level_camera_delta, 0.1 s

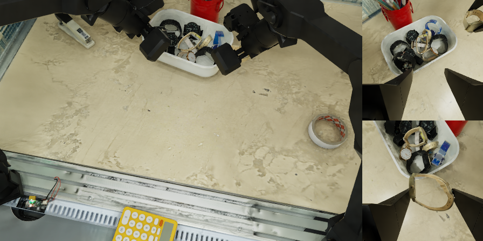R 139 593 495, -25 90 36, 82 0 57, 63. L -63 555 523, 48 82 32, 56 0 -83, 53. Camera 710, 0 89 46, 100 0 0

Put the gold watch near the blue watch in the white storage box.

R465493524501485500460 L454490453498487501501
